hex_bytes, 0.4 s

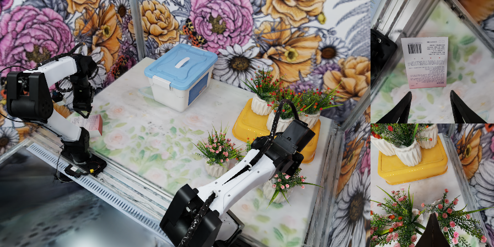R 308 617 438, 45 72 53, 76 1 -65, 0. L -424 701 736, -15 99 1, -14 -3 99, 65. Camera 810, 0 73 69, 100 0 0

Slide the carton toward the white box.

800800800800800800FFF7FA7FC7FF7F67F080F4D7
